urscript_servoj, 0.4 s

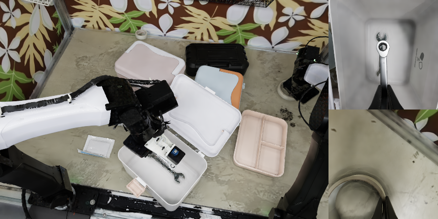R joints -10 129 93 -32 19 38, 493 -438 18, 29 -39 -87, -79 -62 1, 8. L joints -55 83 67 -62 10 63, 141 53 142, -4 -26 -97, -87 48 -9, 11. Camera -104 -12 755, 52 8 -85, 16 -99 0
servoj([-0.1726, 2.2561, 1.6285, -0.5527, 0.3369, 0.6710]) # right
rq_move(235) # right
servoj([-0.9593, 1.4407, 1.1621, -1.0757, 0.1831, 1.0951]) # left
rq_move(227) # left

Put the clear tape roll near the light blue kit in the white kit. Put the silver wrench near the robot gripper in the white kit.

rq_move(255) # right
servoj([-0.9552, 1.5091, 0.8667, -0.6511, 0.2538, 1.1379]) # left
rq_move(255) # left
